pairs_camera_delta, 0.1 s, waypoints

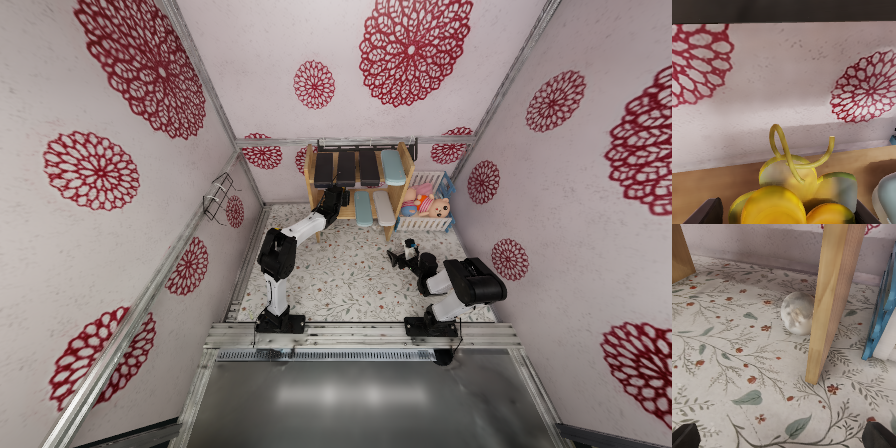R 296 122 910, -41 -50 77, 90 -34 26, 91. L 15 -160 914, 16 -58 80, 99 10 -13, 64. Camera 878, -2 -63 -78

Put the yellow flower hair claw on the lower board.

R: position x=+0 y=+0 z=+0 rotation rx=-0.1 ry=+0.5 rz=+0.1 | L: position x=+3 y=+1 z=+25 rotation rx=-1.9 ry=-0.7 rz=+1.6 grip=-5
